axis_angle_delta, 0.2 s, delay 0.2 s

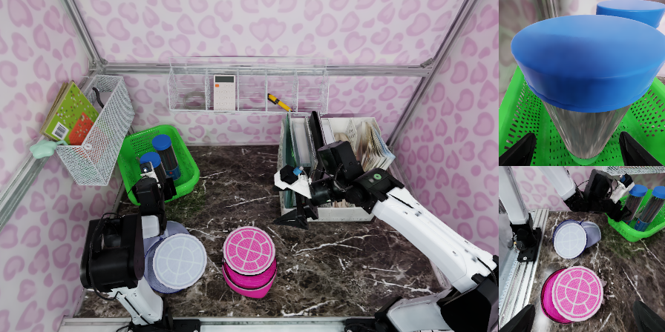R 239 -10 302, 2 86 -52, 100 -3 -1, 91. L 449 398 125, 89 29 -34, 31 -95 -1, 82. Camera -118 60 885, 64 0 -77, 0 -100 -1

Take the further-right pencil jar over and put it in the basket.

left position: -7.6 -4.9 6.6; rotation: 0.28 -0.90 -0.34 1.7; gripper: 8.2
